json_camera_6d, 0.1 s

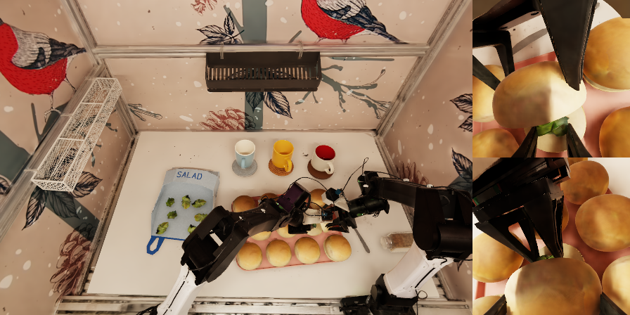R 305 211 888, -77 42 48, 12 -65 75, 69. L 255 227 898, 66 36 66, -8 91 -41, 29. Camera 897, -1 -61 -79
{"right": {"position": [0.305, 0.211, 0.888], "rotation": [-0.632, -0.636, -0.444, 0.118, -0.645, 0.755], "gripper": 0.069}, "left": {"position": [0.255, 0.227, 0.898], "rotation": [0.745, -0.218, -0.631, -0.080, 0.909, -0.409], "gripper": 0.029}}

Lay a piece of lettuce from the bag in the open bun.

{"right": {"position": [0.305, 0.211, 0.888], "rotation": [-0.632, -0.636, -0.444, 0.118, -0.645, 0.755], "gripper": 0.068}, "left": {"position": [0.256, 0.223, 0.903], "rotation": [0.751, -0.227, -0.620, -0.055, 0.914, -0.402], "gripper": 0.030}}
